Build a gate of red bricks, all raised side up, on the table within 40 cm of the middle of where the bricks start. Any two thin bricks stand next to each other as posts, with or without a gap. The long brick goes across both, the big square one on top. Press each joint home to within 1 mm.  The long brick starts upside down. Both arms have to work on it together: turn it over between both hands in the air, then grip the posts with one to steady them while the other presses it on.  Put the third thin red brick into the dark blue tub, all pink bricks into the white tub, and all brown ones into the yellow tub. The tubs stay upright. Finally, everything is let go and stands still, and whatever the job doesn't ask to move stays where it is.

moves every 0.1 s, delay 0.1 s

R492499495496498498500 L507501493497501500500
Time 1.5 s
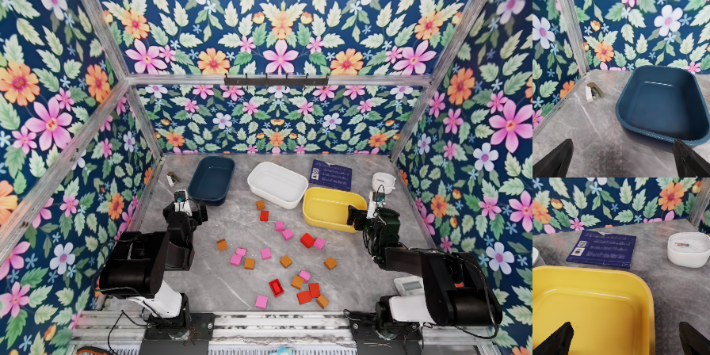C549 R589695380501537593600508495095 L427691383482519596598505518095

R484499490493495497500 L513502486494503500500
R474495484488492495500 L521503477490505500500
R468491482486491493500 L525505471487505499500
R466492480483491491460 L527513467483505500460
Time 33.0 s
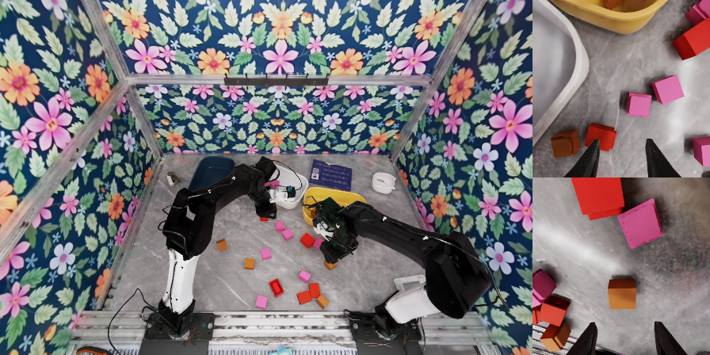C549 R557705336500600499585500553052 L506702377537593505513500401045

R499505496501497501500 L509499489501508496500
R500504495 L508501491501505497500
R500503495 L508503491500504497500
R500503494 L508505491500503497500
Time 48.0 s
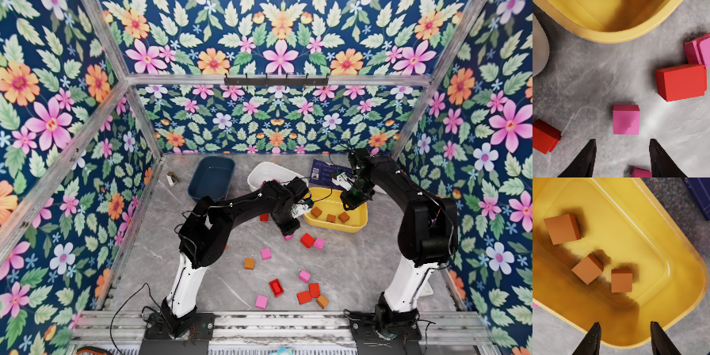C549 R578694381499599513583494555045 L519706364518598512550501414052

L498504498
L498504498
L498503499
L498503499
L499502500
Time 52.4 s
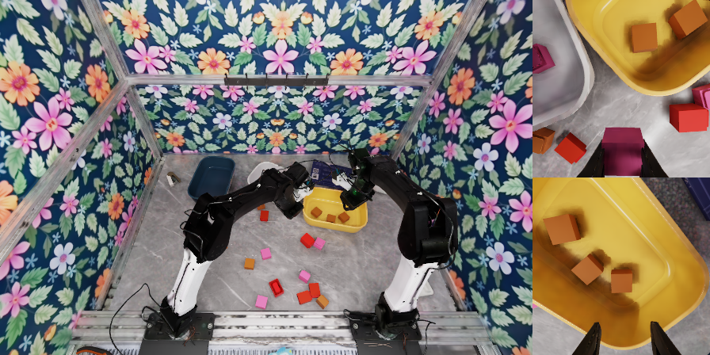C549 R578695381499599513583494555045 L524697378526594522561502421031

R483500478499496500500 L501490545506487493490
R476493474501494500500 L501500548506486493490
R473486473503494500500 L503504551508487492490
R473484472504494500500 L506504552509487491490
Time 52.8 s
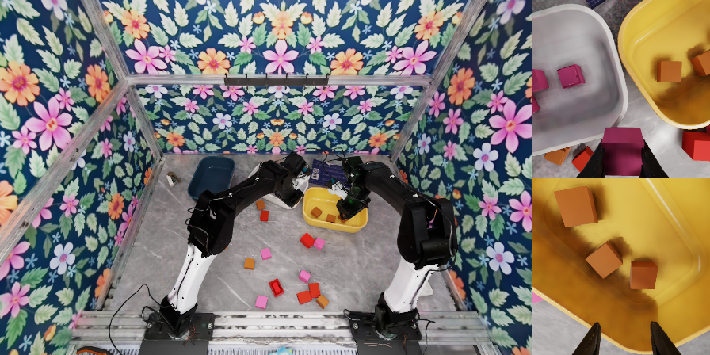C549 R573699373499600507581497559045 L524696390528591529570501429031

R473486470504494500500 L506509547509489492490
R473490467502495500500 L506513543509490492490
R476491470502495499500 L505513537509492493490
R476491471502496499500 L504512528507494494490
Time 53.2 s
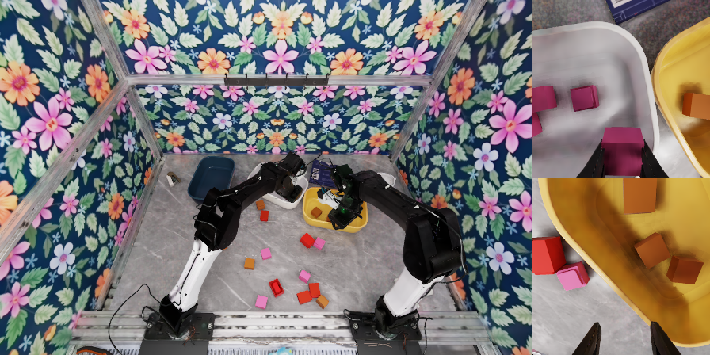C549 R564698363498600506575497566045 L526703400530589536577500436031

R476491469502496499500 L501512520506496496490
R478491469502496500500 L499512514504497497490
R477491468502496500500 L499507512504498498490
R477491468501496500500 L499502512503498499490
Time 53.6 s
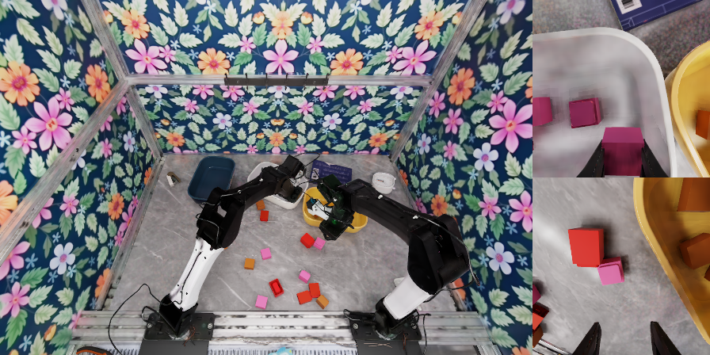C549 R555699353498600505570498571045 L527708403531587539579499439031

R478492469501496499500 L498499511503498499490
R478493467500496499500 L497499509503498499490
R479493466500497499500 L498498509503499499490
R481493468500497499500 L497498509
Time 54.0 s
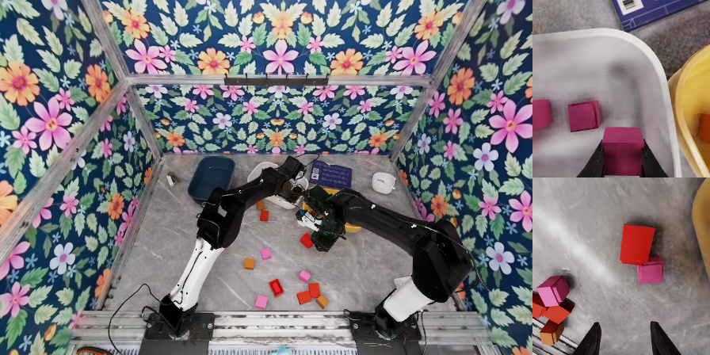C549 R546699343498600503565499576045 L527709404532586540579500439031

R480493467501497499500 L497498508
R480494467500497500500 L497499506
R481495467500497500500 L499500503
R485498473501498500500
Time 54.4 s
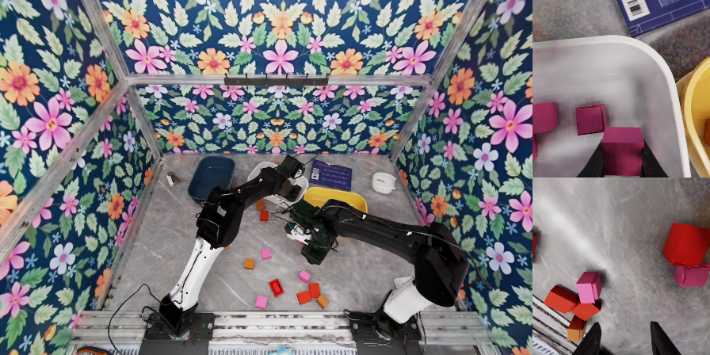C549 R538700333499600500559500581045 L526708406532585542580500440031

R489501479
R491503484501500500500
R491502488
R491501492
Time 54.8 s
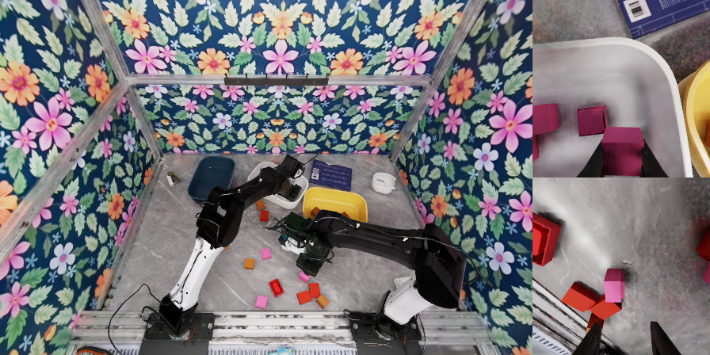C549 R535702326501600499557500582045 L526708407532585543580500440031

R494504495
R497506498
R499508499
R499508499
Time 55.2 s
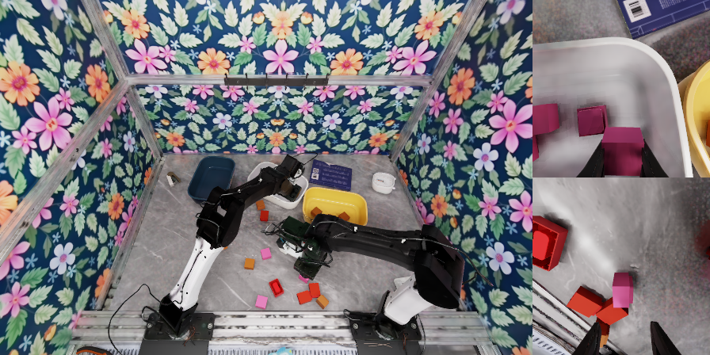C549 R533703324500600500557500582045 L526709407532585543580500440031

R498507500
R498504500
R498501500
R498499500
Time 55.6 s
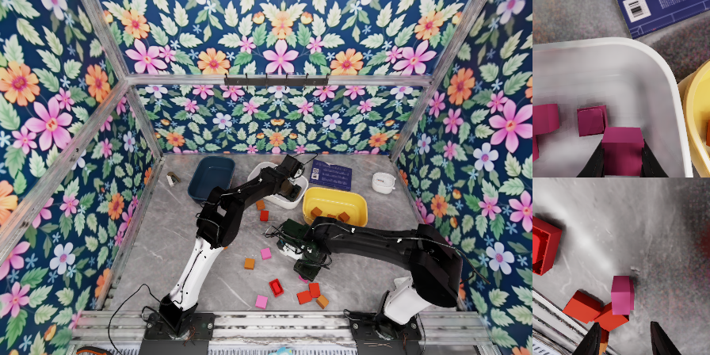C549 R534706324500600499558500582045 L526709407532585543580500440031

R499498499
R499499499
hold
hold
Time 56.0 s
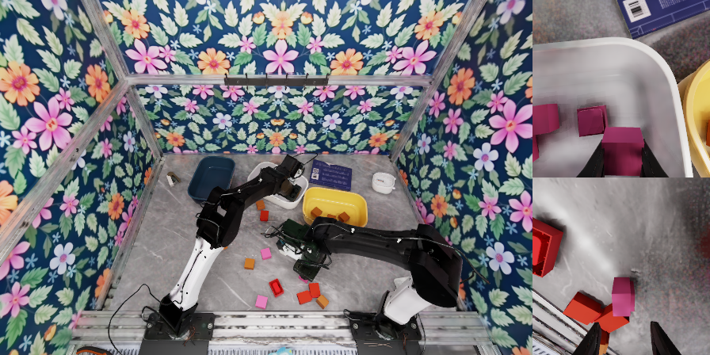C549 R533706324500600500557500582045 L526709407532585543580500440031

hold
hold
hold
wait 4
R500513501500499500515 L500500500499500500516
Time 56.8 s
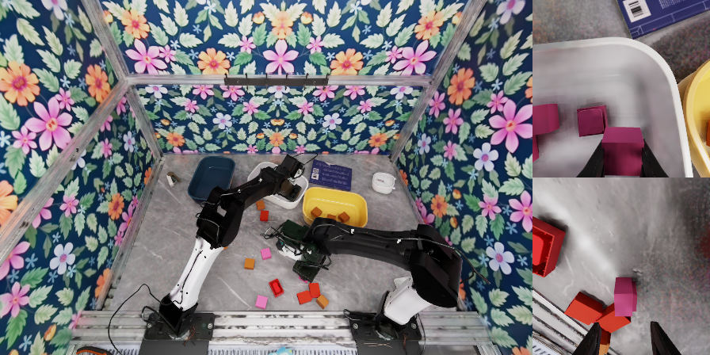C549 R533706324500600500557500582045 L526709407532585543580500440031

R500526501500499500515 L500500500499500500515
R499532501500499500508 L500484499499500500514
R497531502 L500468499
R494521504 L501464501
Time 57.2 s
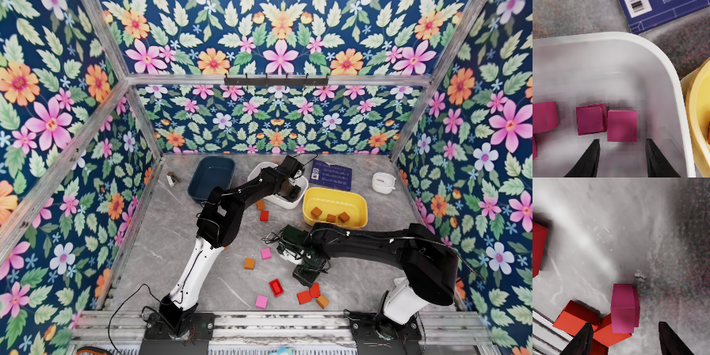C549 R534713323502600499557500582060 L526708406531586541580500440045

R493510505502500503500 L493460494499496499507
R494504504 L483462485496493500507
R497502503 L479460481495491500500
R499502501 L472455477495488499500
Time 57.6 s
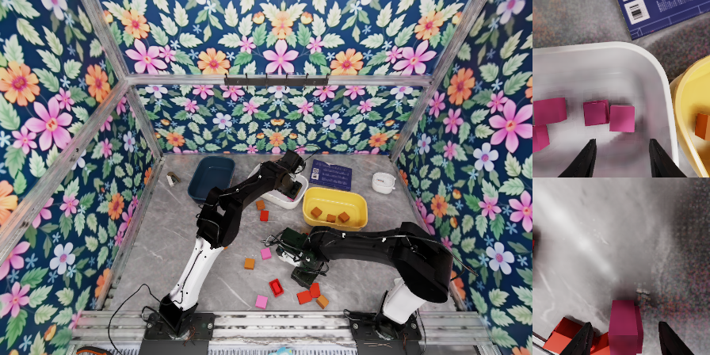C549 R533716324500600501557500582060 L525703405529587539581499442051

R500502501 L466457473495485499500
L463466471494483499500
L459475471493481499500
L458482472493480499500
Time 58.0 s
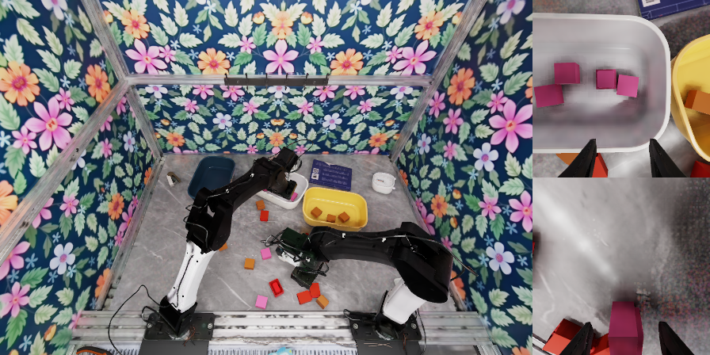C549 R533716324499600501557500582060 L518696398525590536586497450051

L459484473493481500500
R501501500499500499485 L460484474494481499500
R500501500499500499485 L460484473494480499500
R500501500500499500491 L461485473494481499500
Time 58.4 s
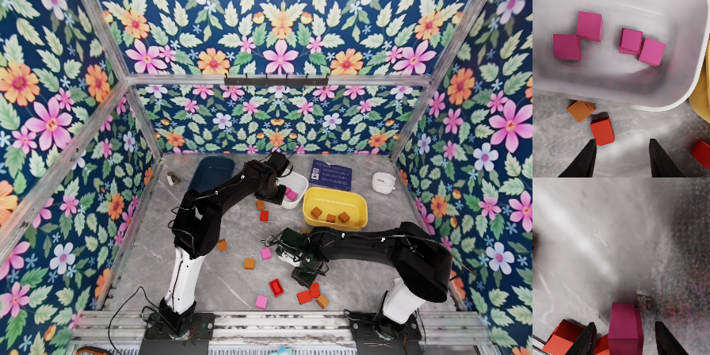C549 R533717324500600500557500582049 L506696388517594530594494467051

R499499501500499500460 L461486473494481500500
R499498501500500501460 L460487472494480500500
R499498501500500500477 L461489471494481500500
R499498501500500501479 L460490470494481500500
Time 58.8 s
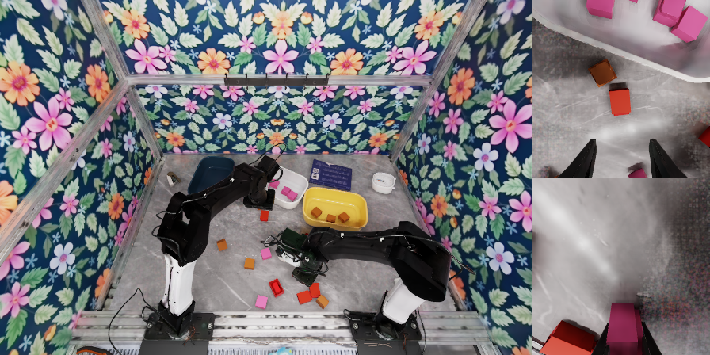C549 R533717324500600500557500582023 L497697381512596525598493481051

R498498501500500501479 L460490469494481500500
R498498501500500501479 L461491470494481500500
R498487502 L461492469493481500500
R498475504 L461493468492481500500
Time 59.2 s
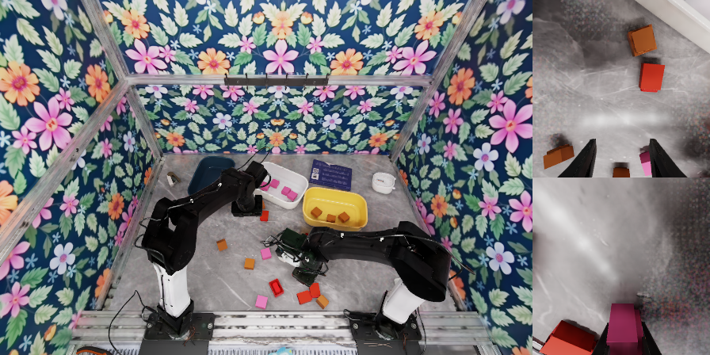C549 R533717324500600500557500582023 L484697372506598518600494501051

R497468505501500501490 L463494468492482500500
R496465515503500503490 L463495466492482500500
R497466525504500503490 L463496464491482500500
R498469530505500503490 L464497464491482500500
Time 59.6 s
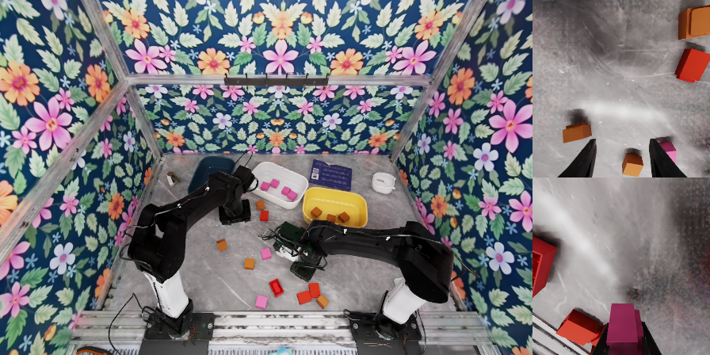C549 R531711325499600501556500583023 L475698365502599513599496516051

R496473535506500503490 L467501467492483500500
R495477536506499502490 L470505468492485500500
R495481536506499501490 L473507470493486500500
R494485538506499501490 L482508478495490499500
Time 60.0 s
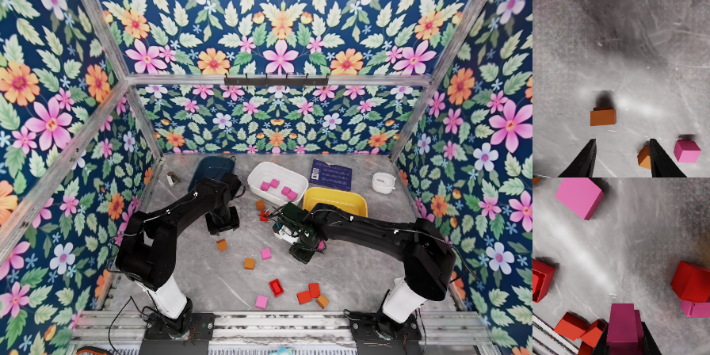C549 R528701338493599508558498582023 L464701356500600503594499533051

R494486539506499501490 L491509486498494499500
R493486538506499502490 L497508493500496499500
R492485540506499502490 L499504496501497499500
R492485541506498503490 L499499497501497499500
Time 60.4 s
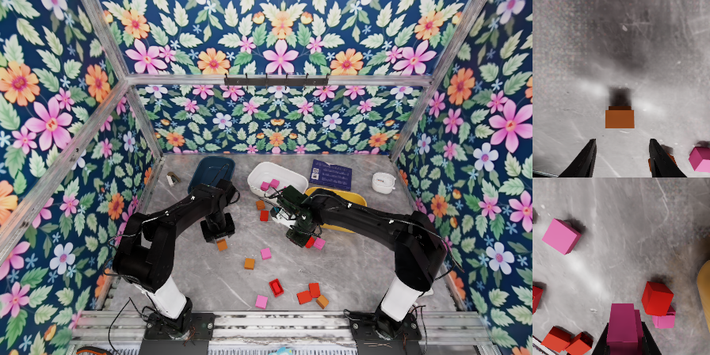C549 R526696350490599514558494581023 L460706352499600500593501538051

R491487540506499503490 L499497496
R492489541506499503490 L498497495
R490490542507499503490 L498497494
R489491542507499503490 L498497494
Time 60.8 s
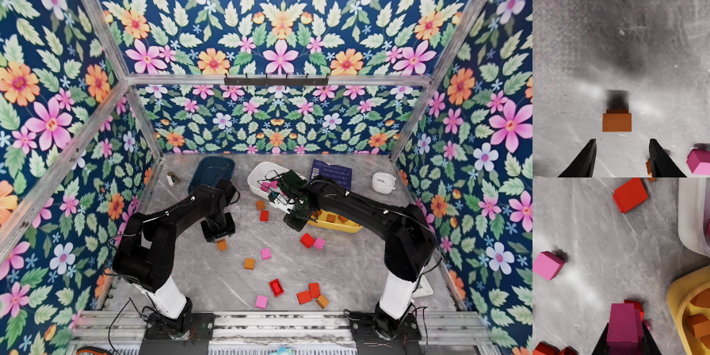C549 R523692361487597519558492581023 L461706353500600501592500538051

R488493544507499503490 L498497494
R487494546508499504490 L498497495
R488495546508499504490 L498496496
R488496547508500505490 L499497497
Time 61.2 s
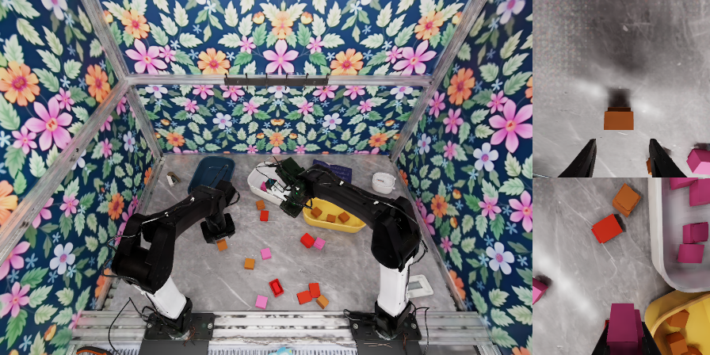C549 R520690376484595525558488581023 L461706352500600501592500540051

R487496548508500505490 L499499498
R486497547508499505490
R485499547508499506490
R485501548508499506490
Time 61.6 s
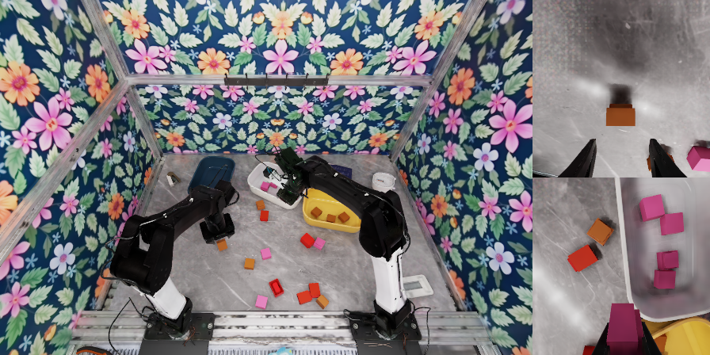C549 R517690389481593531558485580023 L460705352500600500592500540051

R486501547508499506490
R486509545509499506490
R486517542509499507490
R486520536508499507490
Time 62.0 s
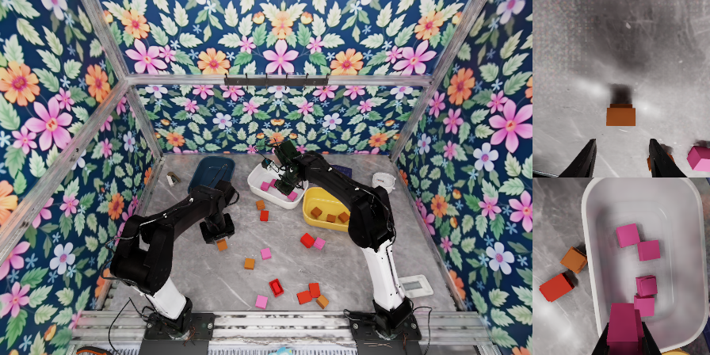C549 R515692401479590537559481579023 L460705352500600500592500540051

R486523529507499507490
R488521522506499506490
R490519516506499506490
R492521511504499505490
